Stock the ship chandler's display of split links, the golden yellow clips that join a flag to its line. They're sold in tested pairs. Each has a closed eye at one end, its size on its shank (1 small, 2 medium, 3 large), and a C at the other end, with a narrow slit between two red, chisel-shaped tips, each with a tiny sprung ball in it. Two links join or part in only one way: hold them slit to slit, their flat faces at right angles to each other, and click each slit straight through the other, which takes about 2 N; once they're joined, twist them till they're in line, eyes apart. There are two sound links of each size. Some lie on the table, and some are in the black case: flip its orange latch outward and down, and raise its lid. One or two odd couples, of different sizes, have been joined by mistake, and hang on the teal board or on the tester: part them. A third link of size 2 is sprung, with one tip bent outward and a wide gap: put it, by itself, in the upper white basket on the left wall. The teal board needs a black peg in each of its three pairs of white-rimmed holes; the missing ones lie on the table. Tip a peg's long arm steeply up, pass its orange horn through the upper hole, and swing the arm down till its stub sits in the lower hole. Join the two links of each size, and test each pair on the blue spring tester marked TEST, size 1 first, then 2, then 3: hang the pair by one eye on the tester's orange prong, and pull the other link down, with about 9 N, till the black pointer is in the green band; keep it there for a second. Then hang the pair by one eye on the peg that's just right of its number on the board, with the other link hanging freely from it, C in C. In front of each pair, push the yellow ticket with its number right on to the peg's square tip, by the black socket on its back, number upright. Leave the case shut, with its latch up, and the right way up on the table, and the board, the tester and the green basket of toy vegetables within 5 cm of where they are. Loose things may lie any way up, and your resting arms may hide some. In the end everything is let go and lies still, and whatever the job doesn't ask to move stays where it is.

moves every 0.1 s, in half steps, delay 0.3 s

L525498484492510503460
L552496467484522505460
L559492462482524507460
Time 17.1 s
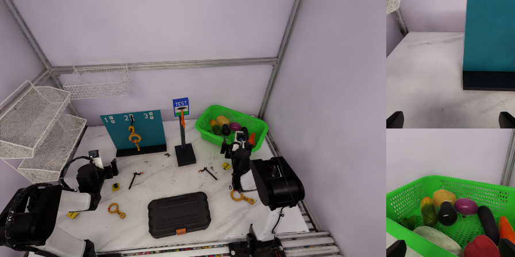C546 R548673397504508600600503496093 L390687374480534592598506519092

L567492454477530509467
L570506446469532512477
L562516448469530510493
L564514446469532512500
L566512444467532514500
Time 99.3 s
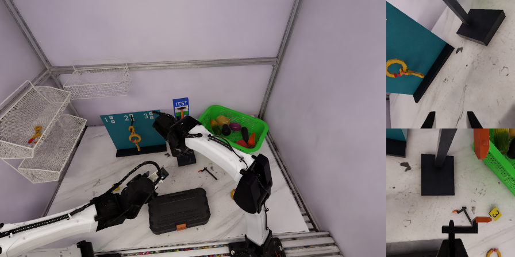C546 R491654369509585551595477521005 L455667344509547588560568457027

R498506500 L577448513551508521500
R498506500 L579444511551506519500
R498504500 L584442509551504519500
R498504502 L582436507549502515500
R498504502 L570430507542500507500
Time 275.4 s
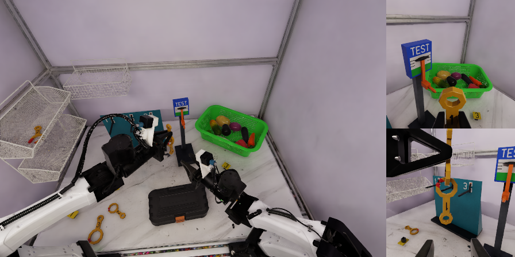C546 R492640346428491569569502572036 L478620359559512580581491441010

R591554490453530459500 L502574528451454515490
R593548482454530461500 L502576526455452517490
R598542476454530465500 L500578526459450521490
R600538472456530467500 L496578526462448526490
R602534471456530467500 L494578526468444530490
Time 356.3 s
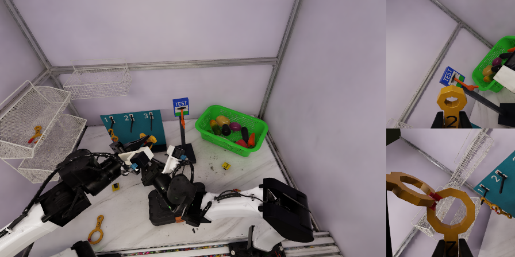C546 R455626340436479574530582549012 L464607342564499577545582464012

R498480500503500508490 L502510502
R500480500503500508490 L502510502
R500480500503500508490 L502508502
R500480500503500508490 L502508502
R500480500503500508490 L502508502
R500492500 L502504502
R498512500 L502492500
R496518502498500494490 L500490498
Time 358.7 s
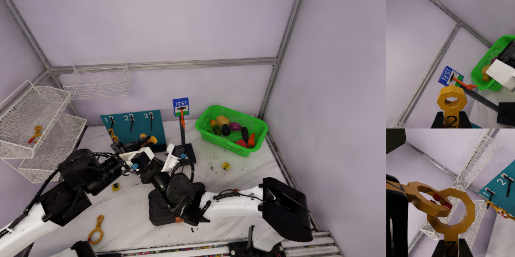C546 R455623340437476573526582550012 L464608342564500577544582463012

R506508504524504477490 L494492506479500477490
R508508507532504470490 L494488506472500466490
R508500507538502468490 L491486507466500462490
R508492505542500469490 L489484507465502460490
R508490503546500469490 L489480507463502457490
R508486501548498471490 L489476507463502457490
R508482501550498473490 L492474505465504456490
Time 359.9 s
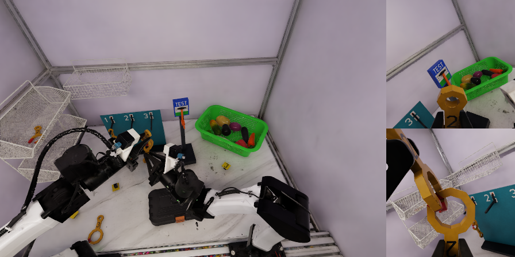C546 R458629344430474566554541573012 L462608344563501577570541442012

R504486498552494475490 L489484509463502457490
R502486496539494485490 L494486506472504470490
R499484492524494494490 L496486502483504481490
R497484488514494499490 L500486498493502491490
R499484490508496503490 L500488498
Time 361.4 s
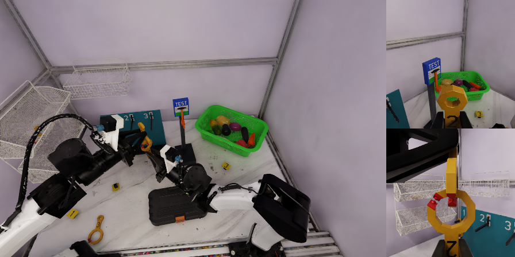C546 R459627345422468553556500583012 L460605346564501577577501436012

R500502502498500500527
R500500502500500500527
R500502502500500500522
hold
hold
hold
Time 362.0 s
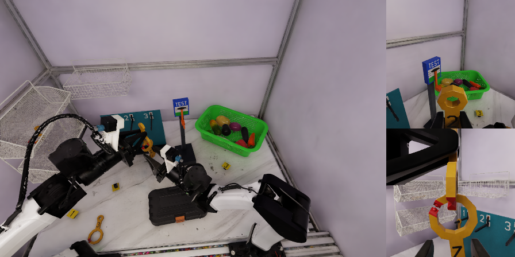C546 R459627345422467553556500583037 L460606346564501577577501436012

R521512483
R542522465498500496500
R561528452
R577508455494506494500 L508500507492488499490
R582502465491510489500 L517504515484476501490
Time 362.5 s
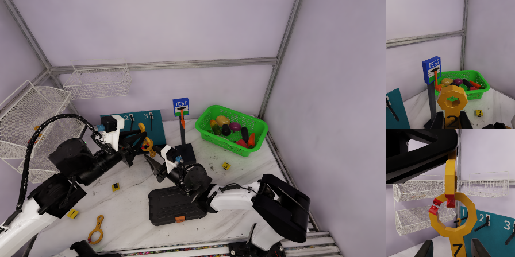C546 R460630345422469554556500583038 L460606346564501577577501436012

R562506478491512487500 L515506517484476501490
R563528492483518477500 L508518527478466503490
R564552504474522464500 L500528532472458504490
R552556505476520464500 L498524528476462504490
R562556504474522464500 L498526528474460504490
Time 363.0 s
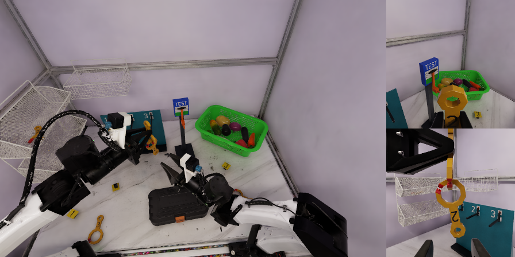C546 R475629338423471557559501581038 L464604346561505579580499439012

R566570506469524458500 L492532532472454506490
R554564506472520462500 L494526524476462504490
R564556504470522464500 L500540526474460506490
R570556507466524462500 L502552530471456508490
R558540506474520470500 L502544524478464507490
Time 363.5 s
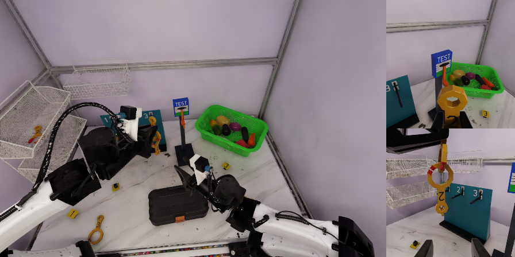C546 R487633337427490567568501574038 L468605351544517588590494457012

R562528502478520474500 L510560527478464507490
R562528500476520474500 L512572529477462509490
R568524498476522474500 L524572534480462507490
R574522497475522476500 L530582536479460509490
R576520495475522478500 L526586534479460511490
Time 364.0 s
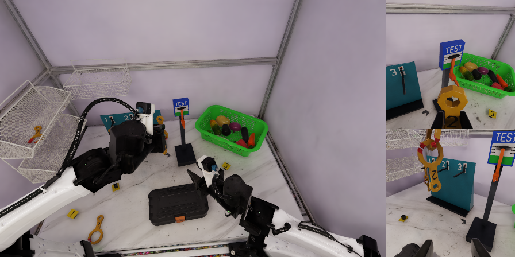C546 R497641337434512574575499566038 L472611357526530592596491475012

R578524495475524476500 L524580532479460509490
R559518494481518483500 L507558518485468509490
R559518494481516481500 L505560516485468511490
R565518494479518481500 L507564518485466513490
R573512493479520481500 L520572527483462513490
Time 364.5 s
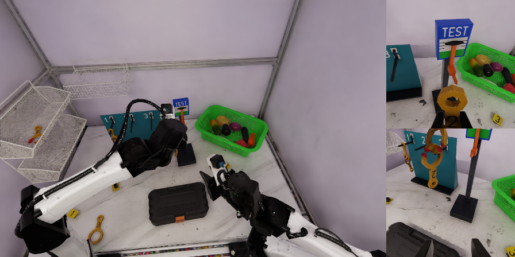C546 R509644337446530578582497557038 L483623365509542590599491494012

R553504489485512487500 L507570514485470515490
R559512486479514485500 L495576518483470519490
R565516484477514484500 L483568521485472519490
R563512484477514484500 L484554527489472517490
R557514482477512484500 L472556524491478519490
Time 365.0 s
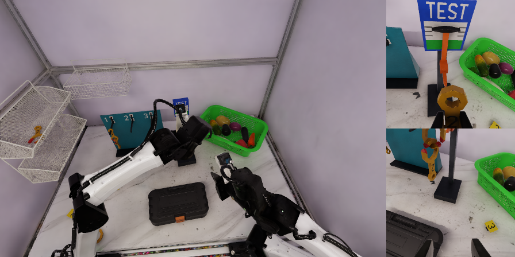C546 R519648337459545580587494548038 L491633372496550587599491510012

R547516479477506484500 L459550519492482524490
R543514481479506485500 L453538517495486522490
R537514482483504487500 L461530515497488520490
R527510482485500489500 L467532514497490518490
R523506483489500491500 L473532510497492518490
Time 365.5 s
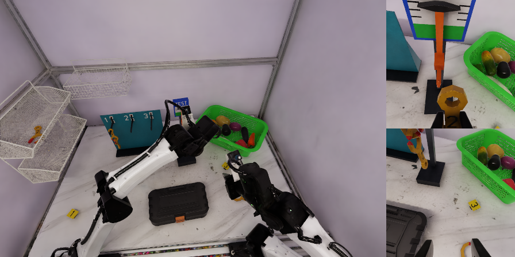C546 R531650337473557578592493538038 L494639377489554583598492518012

R513500485492496493500 L475536510497494518490
R505496486494494494500 L477542513497494518490
R503494488496494496500 L475542512497494518490
R503492490 L475530512499494516490
R503492492 L478520507499494514490
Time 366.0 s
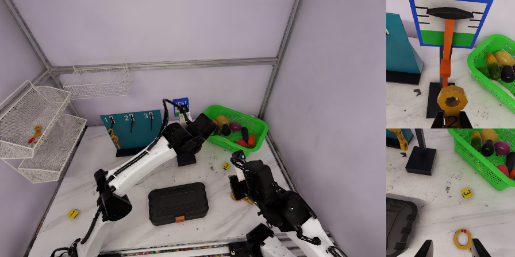C546 R535653336478564574593492535038 L492641380487554583598492520012

R503492492 L478514503499496514490
R502492494 L478514499499496514490
R502498496 L476514498497494514490
L474512496497494514490
L474510496497494512490
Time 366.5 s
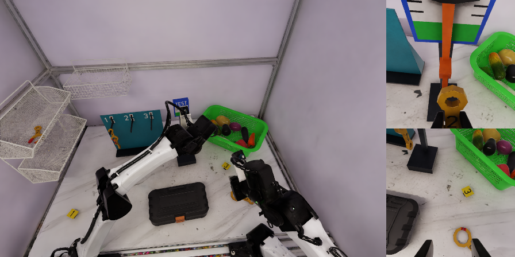C546 R536652335477565573593491537038 L491644382486554583598494521012

L476508498499494512490
L478508497499494510490
L484504497499496508490
L490498497
L494494498
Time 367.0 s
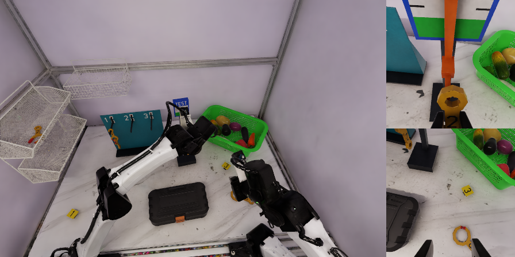C546 R536652334477565572592491537038 L490645382484555582598497522012

L498494500
L500494500
L500494500
L500496498
L500496500
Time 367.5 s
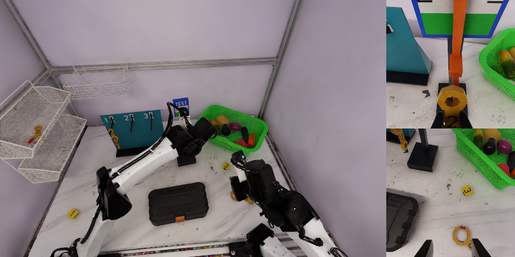C546 R536652334477565572592491537038 L488646382480554582597501523012

L500496500
L500494500
L502494500
L502494500
L502494500
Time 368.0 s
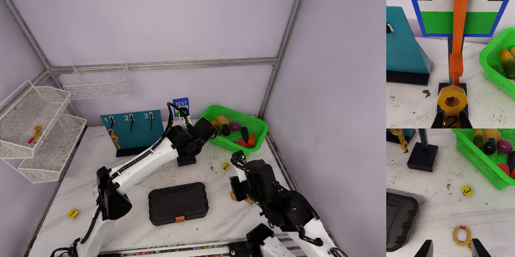C546 R536652334477565572592491537038 L488647381480554582597501523012

L502496500
L502496500
L502496500
L502496500
L502496500
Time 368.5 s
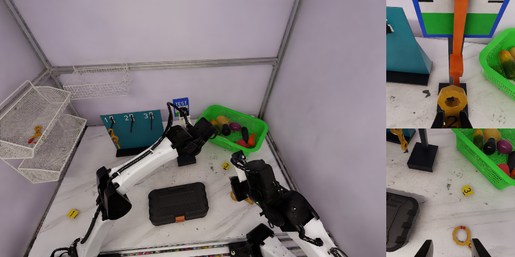C546 R536652334477565572592491537038 L488646381480554582597501523012

L502496500
hold
L502496500
hold
L502496500
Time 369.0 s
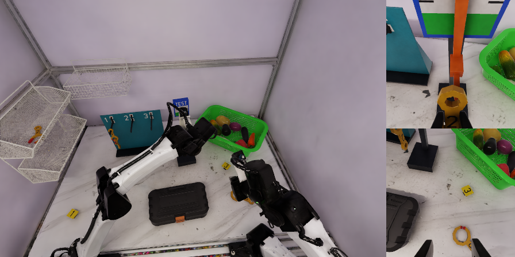C546 R536652334477565572592491537038 L488646381480554582597501523012

hold
L504500500
L506514502498502502490
L508528503496502504490
L508544505493502508490
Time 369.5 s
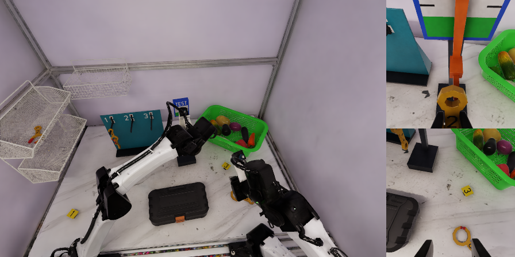C546 R536652334477565572592491537038 L488646382481554582597500523012

L510556505491502509490
L508556505491502509490
L508552505491502509490
L508550503491502509490
L503546508503500512490
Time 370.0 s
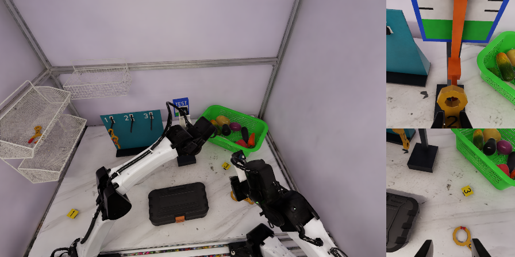C546 R536652334477565572592491537038 L489645382481554582597499523012

L501544512515500515490
L497538516527500518490
L497514516535500514490
L495510520537500516490
L494510524539498519490
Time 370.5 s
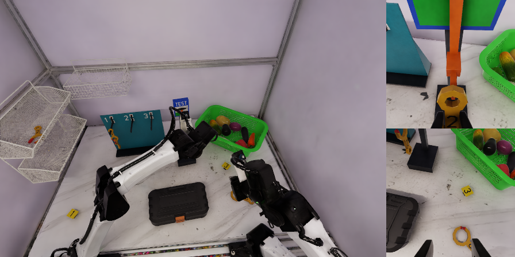C546 R536652334477565572592491537038 L489650383480550584597501523012

L497510522529496516490
L496502524531496514490
L494496528533496514490
L495500520525496512490
L497492514518498507490
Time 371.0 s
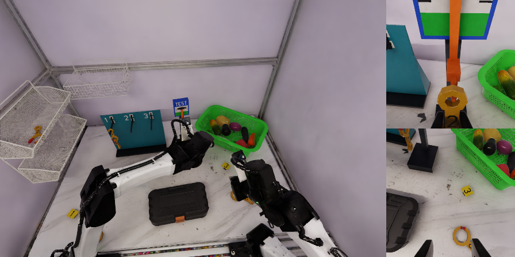C546 R536652334477565572592491537038 L488649385478529593597501522012

L497494508510500505490
L500498506508498501490
L500498506506498498490
L500500506
L500498504504498496490
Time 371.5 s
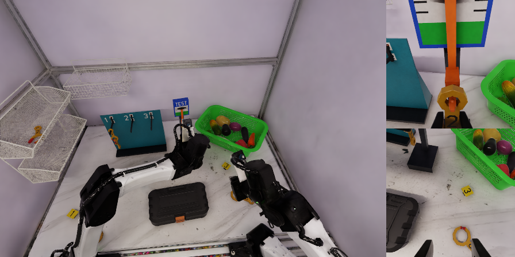C546 R536652334477565572592491537038 L488649388476518596597505523012

L500498504504498496490
L500498504504498496490
L500498504
L500498504
hold
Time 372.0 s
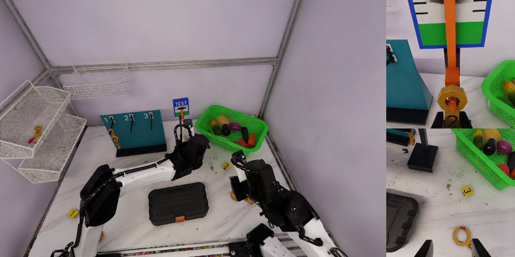C546 R536652334477565572592491537038 L487649388476517596597506523012

hold
hold
hold
L500498502500500498528
L500498502500500498528
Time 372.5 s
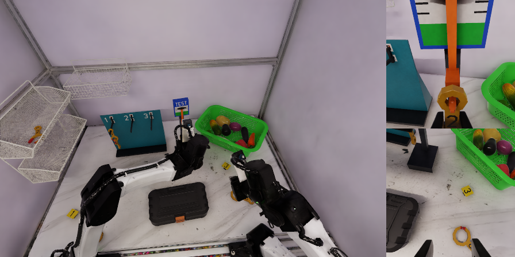C546 R536652334477565572592491537038 L487649388476515596597504524012

L500500502500502500522
L506512494493504508500
L511520491491506509500
L511522491491506511500
L514528473489506511500
L517534451487504511500
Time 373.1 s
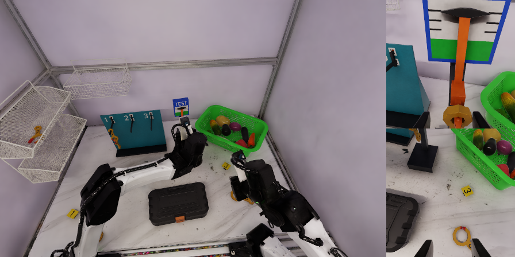C546 R536652334477565572592491537038 L486646390474512596596498527039

L517560455489500507500
L510582467492494503500
L497582486496490500500
L490594501496488500500
L489608509494488504500
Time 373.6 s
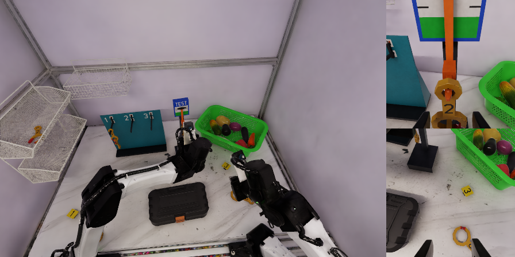C546 R536652334477565572592491537038 L490651385476516596597502524039

L489606513494488504500
L485594515496488502500
L483568511498490502500
L483554513500492502500
L485548515500492502500
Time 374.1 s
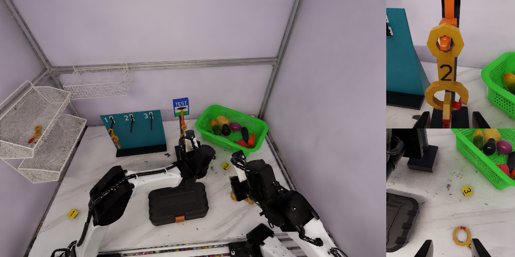C546 R536652334477565572592491537038 L490662385472518594596501528039

L485550517498494504500
L485554519498494506500
L489550517498496506500
L491548517498496506500
L493546516496496506500
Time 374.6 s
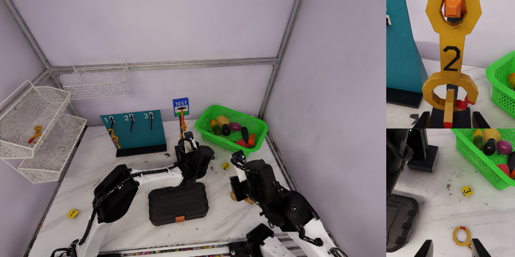C546 R536652334477565572592491537038 L489666387470518594595499530039

L493544514495498508500
L495536510496498506500
L497530508496500506500
L500528506
L500528506
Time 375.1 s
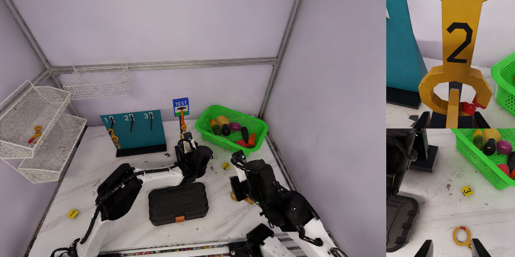C546 R536652334477565572592491537038 L487670390468517593595499532039

L500528506
L500526506
L500518504
L502506502
hold
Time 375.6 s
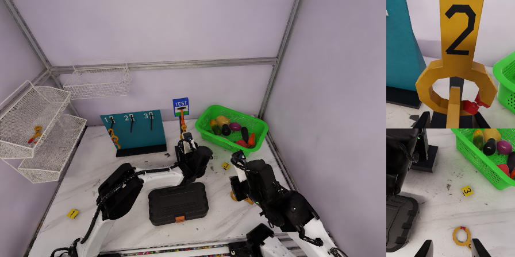C546 R536652334477565572592491537038 L487672390468518593594501533039

hold
hold
L500498500502500498461
L500498500502500498461
L500498498500500498483
L498500498500498500494
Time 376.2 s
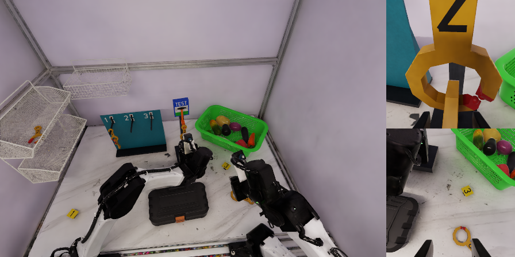C546 R536652334477565572592491537038 L487674391468518593595502532028

L498502498500498500494
L498502498500498500494
L498520496496500504494
L496538496491502507494
L496556494487504511494
L497572492485506515494
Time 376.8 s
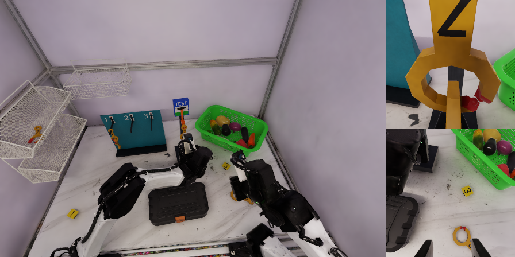C546 R536652334477565572592491537038 L487673391468518593595501532006

L495588490481506517494
L493604488479508521494
L493598488479508519494
L493604486476508523494
L493610486474510524494
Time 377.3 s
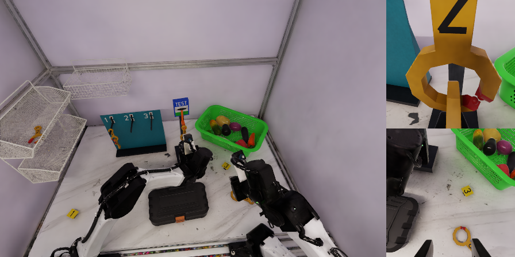C546 R536652334477565572592491537038 L487675391468519593595501532006

L493614486472510524494
L491612485472510524494
L491614483472510526494
L489616483470510528494
L489622481470510528494
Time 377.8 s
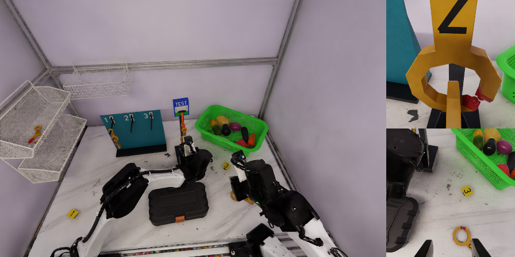C546 R536652334477565572592491537038 L487678391468519593595502532006

L489624481468512530494
L489626481468512530494
L487630479466512530494
L487628479466512530494
L487626479466512530494
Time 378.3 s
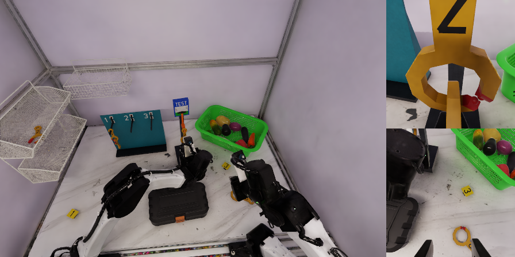C546 R536652334477565572592491537038 L487679391468519593595501533006

L487624479466512532494
L487624479466512532494
L487624479466512532494
L487622479466512532494
L487622479466512532494
L487622479466512532494
L487622479466512532494
L487622479466512532494
L487622479466512532494
L487622479466512532494
L487622479466512532494
L487622479466512532494
L491572485479508521494
L495524492489504511494
L496482496496502506494
L498444498500500502494
L498456498498502506494
